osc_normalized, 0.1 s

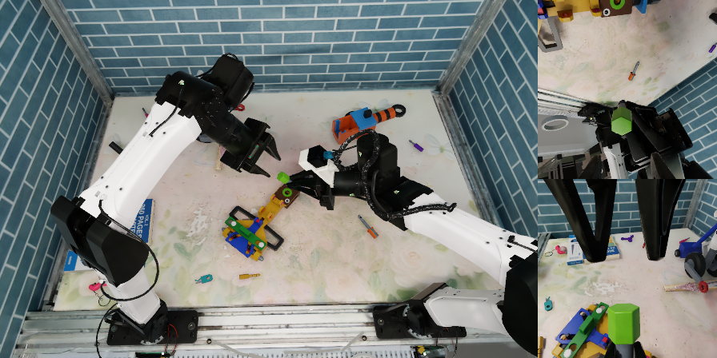R 261 -21 212, 21 93 -29, 98 -20 4, 12. L 270 27 269, -5 -59 -81, 75 -56 36, 37. Camera -100 31 833, 51 0 -86, -2 -100 -1

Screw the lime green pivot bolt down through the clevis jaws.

[0.000, 0.000, 0.000, 0.004, 0.006, 0.001, 1.00, 0.002, 0.000, -0.004, 0.000, 0.000, 0.000, 0.19]
